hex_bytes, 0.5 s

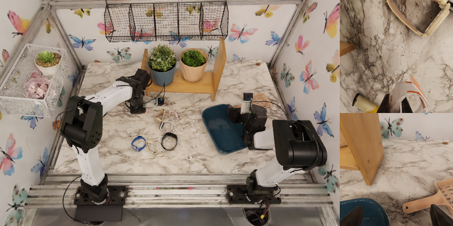R 301 782 552, -9 34 94, 100 1 9, 79. L -159 794 553, -4 96 28, 6 28 -96, 12. Camera 883, -2 83 55, 100 2 0

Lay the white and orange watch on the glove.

89B4BF7EF8595846966F655C7227EA80E6FE4F9EA4
